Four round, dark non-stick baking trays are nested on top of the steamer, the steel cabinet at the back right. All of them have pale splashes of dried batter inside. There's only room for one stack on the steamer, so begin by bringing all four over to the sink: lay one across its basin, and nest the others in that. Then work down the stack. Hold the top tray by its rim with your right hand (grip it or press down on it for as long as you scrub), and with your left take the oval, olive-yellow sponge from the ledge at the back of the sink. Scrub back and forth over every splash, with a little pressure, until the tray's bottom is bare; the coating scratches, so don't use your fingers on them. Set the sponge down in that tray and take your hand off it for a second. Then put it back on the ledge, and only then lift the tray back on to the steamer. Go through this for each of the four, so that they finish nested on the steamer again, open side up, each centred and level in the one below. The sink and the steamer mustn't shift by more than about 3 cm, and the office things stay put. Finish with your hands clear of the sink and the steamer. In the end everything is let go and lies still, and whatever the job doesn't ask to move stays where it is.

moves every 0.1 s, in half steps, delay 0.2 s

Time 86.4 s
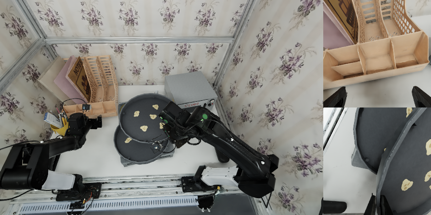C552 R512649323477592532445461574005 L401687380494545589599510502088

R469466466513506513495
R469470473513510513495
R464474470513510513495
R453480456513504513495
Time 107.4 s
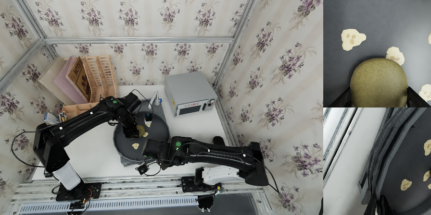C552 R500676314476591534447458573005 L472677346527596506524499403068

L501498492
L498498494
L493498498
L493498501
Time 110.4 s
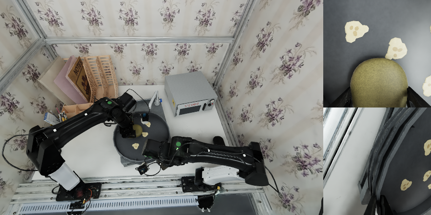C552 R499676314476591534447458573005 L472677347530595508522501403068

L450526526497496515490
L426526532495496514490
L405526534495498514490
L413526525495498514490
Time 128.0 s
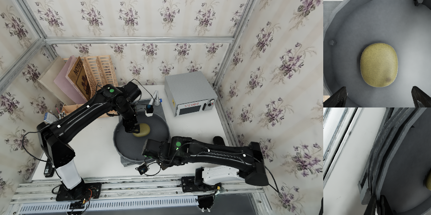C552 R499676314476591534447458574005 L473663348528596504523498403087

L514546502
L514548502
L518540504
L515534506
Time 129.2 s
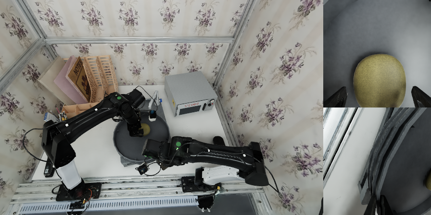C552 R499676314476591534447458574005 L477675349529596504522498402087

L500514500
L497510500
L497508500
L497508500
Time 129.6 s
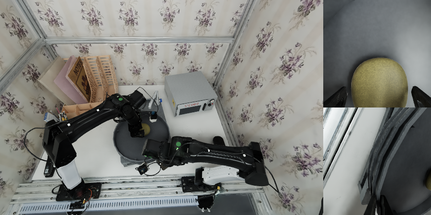C552 R499676314476591534447458574005 L478676349529596504522498402087

L496508498
L496508498
L497506500
hold
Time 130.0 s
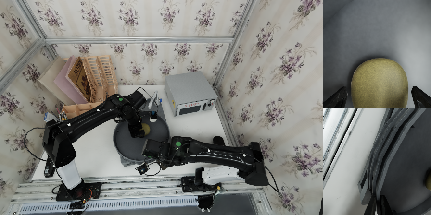C552 R499676314476591534447458574005 L477677349528596504523497403087

hold
hold
hold
hold
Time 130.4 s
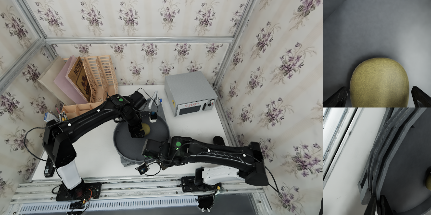C552 R499676314476591534447458574005 L477677349528596505524498403087

L500500500500500500460
L500500500500500500460
L500500500500500500460
L500500500500500500460
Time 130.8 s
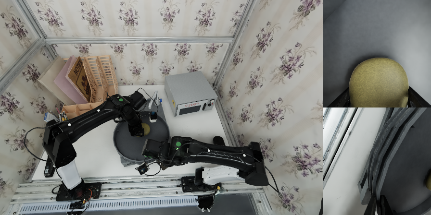C552 R499676314476591534447458574005 L477677349528596505524498403068

L500500500500500500460
L500500500500500500460
L500474500
L500448500
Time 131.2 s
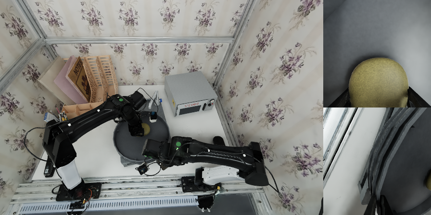C552 R499676314476591534447458574005 L477677349528596505524498403068

L491428512500490500490
L482418522500480500490
L466444531498466501490
L455470540495454504490
L447490549495446504490
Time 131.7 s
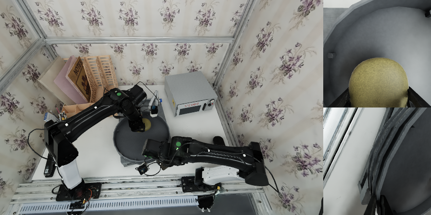C552 R499676314476591534447458574005 L479666352530595509529500404068

L449494558497442502490
L453490560500442500490
L455486563502442499490
L456486564503442498490
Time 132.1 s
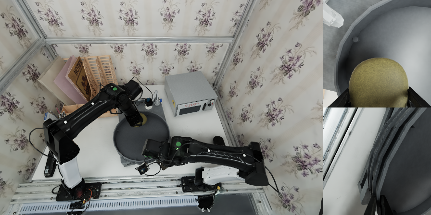C552 R499676314476591534447458574005 L471667361524596514556498417068

L456486564503440498490
L455488566503440498490
L456486567504440499490
L453486567504440499490
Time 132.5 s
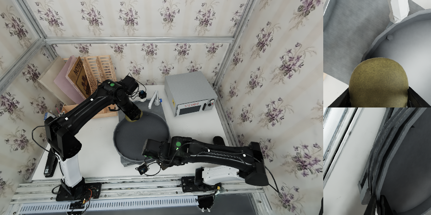C552 R499676314476591534447458574005 L465667370519596520576498435068

L451488564504440499490
L448488560503440500490
L448488560503440500490
L449490558503438500490
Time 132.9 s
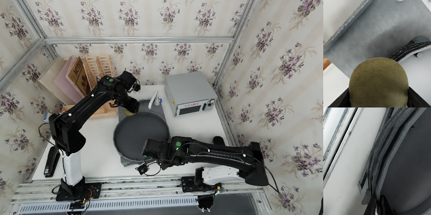C552 R499676314476591534447458574005 L461667379514596526590498456068

L448496553503438500490
L448508548501440502490
L450518546501444502490
L459542532498460501490
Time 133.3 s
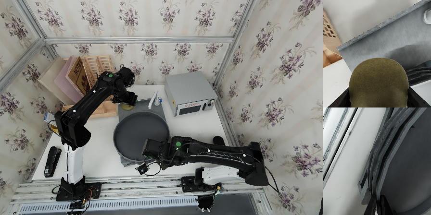C552 R499676314476591534447458574005 L455668389506595530599498485068

L466560521497474502490
L475568517498486501490
L484550518503492500490
L489532521509494498490
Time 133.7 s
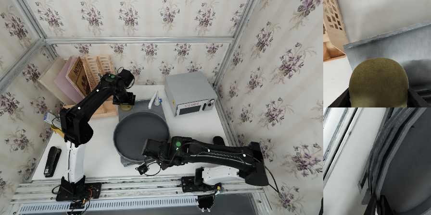C552 R499676314476591534447458574005 L452678390501597524600500497068

L490518523510494497490
L489516519509496498490
L489506519509496498490
L489502516509496498490
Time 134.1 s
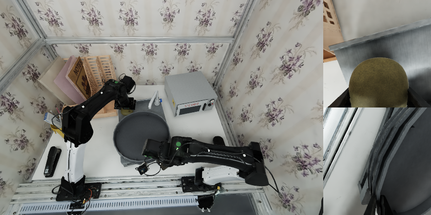C552 R499676314476591534447458574005 L452687390500597523600500498068

L488496514509496498490
L489498511507496499490
L489496511507496499490
L487496510507496499490
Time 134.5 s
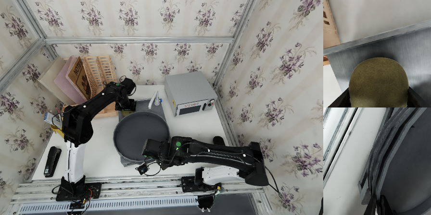C552 R499676314476591534447458574005 L452690391501597524600500498068

L486500508507496499490
L485498507506496501490
L485496507
L485496507
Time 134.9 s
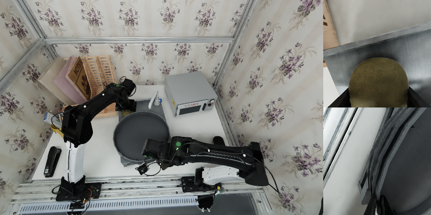C552 R499676314476591534447458574005 L452691392501597526600499498068

L485496507
L485496507
L485494504
L485494504
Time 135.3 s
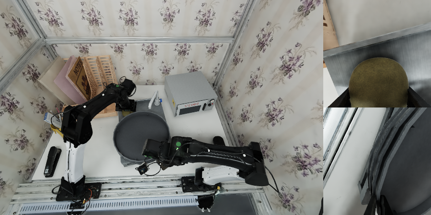C552 R499676314476591534447458574005 L452691392502596526600499498068

L487496503
L489496499
L490498497
L494498495
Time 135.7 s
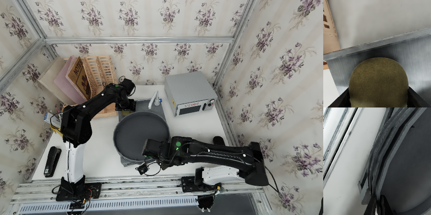C552 R499676314476591534447458574005 L451691393502596528600498500068

L496498495
L496498495
L498498494
L498498494
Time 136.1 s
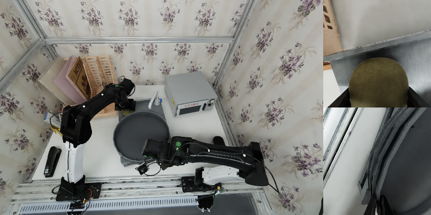C552 R499676314476591534447458574005 L450691393501596528600499500068

L499498493
L501498494
L502498496
L502498496
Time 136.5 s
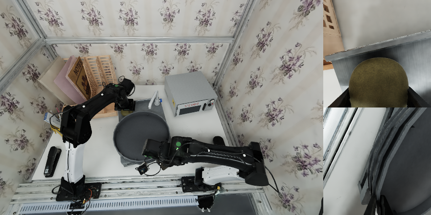C552 R499676314476591534447458574005 L450691393500596528600500500068

L503498498
L504498499
L504498499
L506498501
L506498501
L506498501
L506498501500500497520
L504498499500502497520
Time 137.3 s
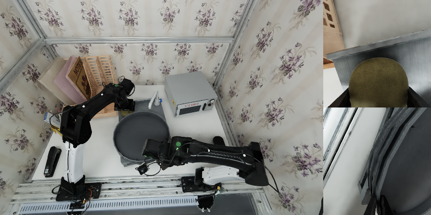C552 R499676314476591534447458574005 L450691393499596527600500500068

L504498499500502497518
L506496505
L506496508
L506496508
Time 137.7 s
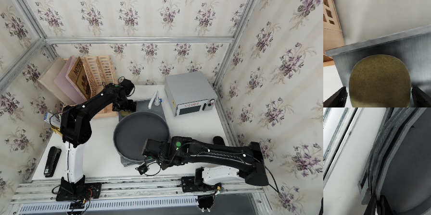C552 R499676314476591534447458574005 L449691391499597526600501500087

L505478504
L505460496
L501428484
L499396476
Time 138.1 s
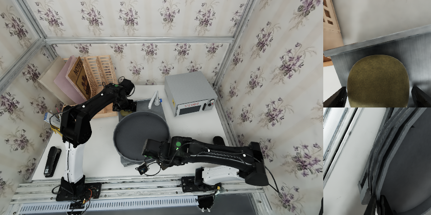C552 R499676314476591534447458574005 L450690391500597525600500500087

L476388466507500499500
L454398454510500500500
L444436455507500502500
L444472467
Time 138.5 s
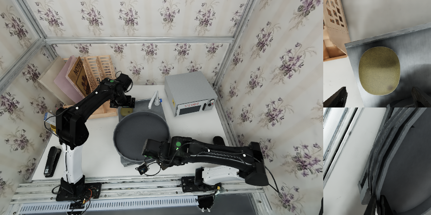C552 R499676314476591534447458574005 L448675388502595530600498500087

L458498485
L471510492499504506500
L479508493
L482496496506504501500
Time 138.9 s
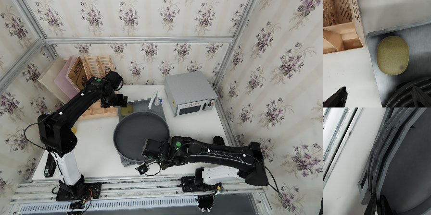C552 R499676314476591534447458574005 L440672383500595530600499502087

L484486502508504501500
L484486505510502500500
L485490504507502499500
L491496505
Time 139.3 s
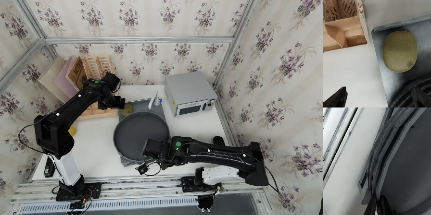C552 R499676314476591534447458574005 L437671381500595532600499501087

L495496506
L501498507
L501498507
L501498507
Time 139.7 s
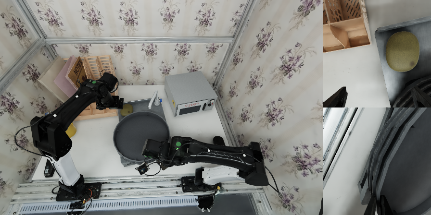C552 R499676314476591534447458574005 L436670381500595533600499501087

L499498506
L501498504
hold
hold
hold
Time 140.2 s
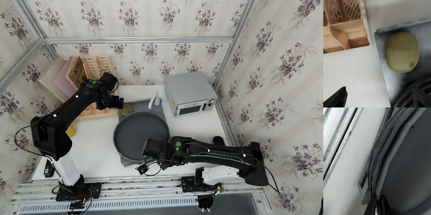C552 R499676314476591534447458574005 L436670382501594534600499500087

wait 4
R497494500
R496486501
R494474502
R492462503
R492466503
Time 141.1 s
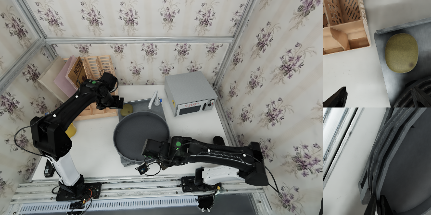C552 R499675314476591533446459574005 L436670382501594534600499500087

R492476506
R495486506
R495490506
R493488508
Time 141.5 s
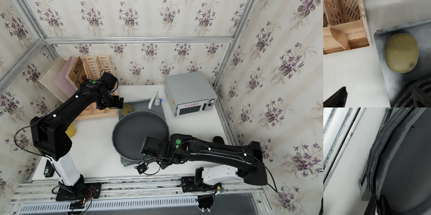C552 R499672313477592532446460574005 L436670382501594534600499500087

R492488509
R492488509
R493490508
R496494508
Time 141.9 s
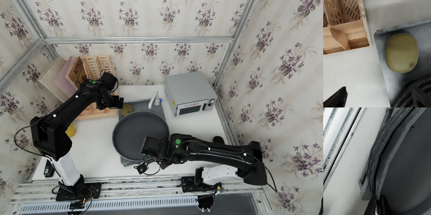C552 R499672313476592532446460574005 L436670382501594534600499500087

R498496507
R499498506
R498498504
R497498502
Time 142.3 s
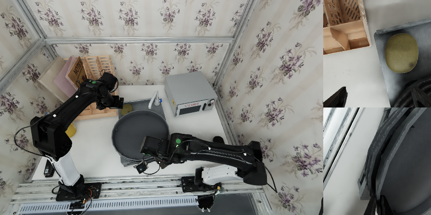C552 R499671314476591533446459574005 L436670382501594534600499500087

hold
hold
hold
hold
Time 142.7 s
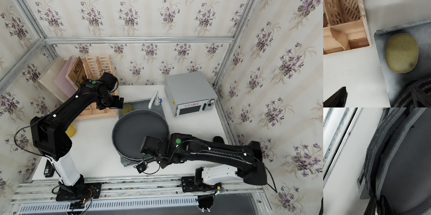C552 R499671314476591534447459574005 L436670382501594534600499500087

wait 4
R499500486
R496498472500498500495
R493490452
R491480433499498498495
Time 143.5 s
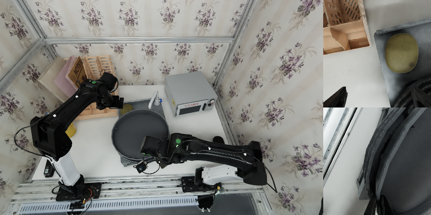C552 R497670312475591534446458572005 L436670382501594534600499500087

R500444444502500499495
R511414461506504501495
R529388498510504503495
R544382524515502503495
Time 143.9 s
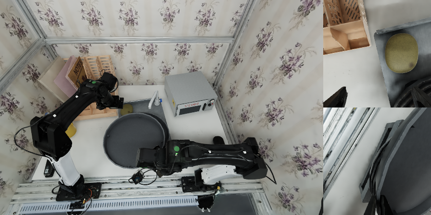C552 R493662303470590533443456569005 L436670382501594534600499500087

R564422549512506493495
R576458568507510487495
R582484576505512484495
R578496571501510484495
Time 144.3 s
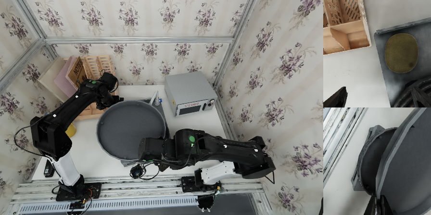C552 R498645311467586540451448570005 L436670382501594534600499500087

R567498560497504490495
R560500557495502494495
R540504532495496496495
R533504530494494499495
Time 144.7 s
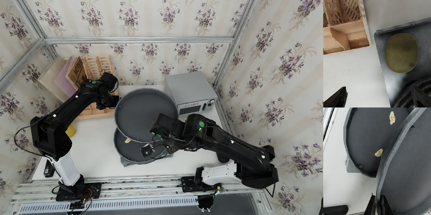C552 R509644325476587544457450575005 L436670382501594534600499500087

R531506537496494501495
R536508553494498502495
R525506539
R517508538495494504495
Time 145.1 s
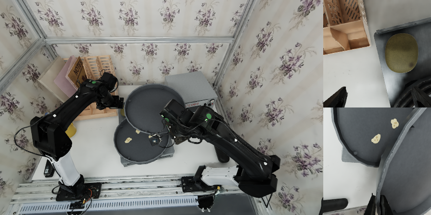C552 R516643333480587544460451577005 L436670382501594534600499500087

R515508542495494504495
R524508560494498505495
R513506546495496504495
R508500547498494507495
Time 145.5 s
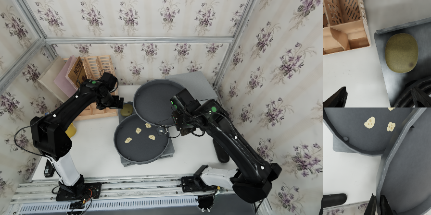C552 R525645343485588544464453581005 L436670382501594534600499500087

R508496549499494508495
R518494565499498511495
R511496550500498510495
R508498549500496510495
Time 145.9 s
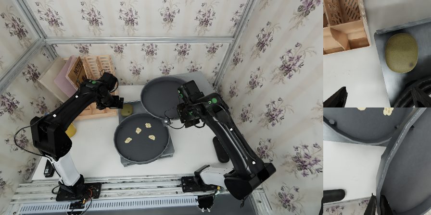C552 R529645351487589544466455582005 L436670382501594534600499500087

R511496553500496510495
R517494568500500510495
R510496555500500510495
R506498554500500510495
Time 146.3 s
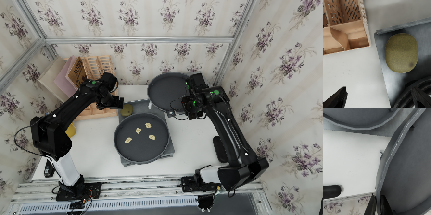C552 R536645360489589544470455584005 L436670382501594534600499500087

R509496554500498510495
R517494568501502512495
R512498551500500510495
R511500553500500510495
